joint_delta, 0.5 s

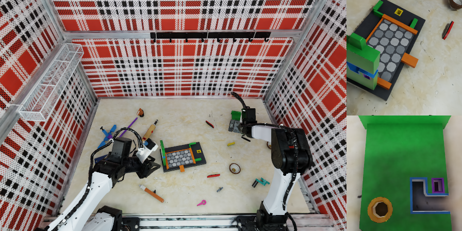R joints 1 115 66 -2 8 10, 488 -328 37, 63 -14 -77, -22 -98 0, 89. L joints -14 55 35 -31 38 19, 217 140 155, 33 -72 -62, -79 -56 23, 39. Camera -121 64 886, 64 -1 -77, -1 -100 0

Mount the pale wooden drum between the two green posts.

R497543523519498497501 L500500500500500500501
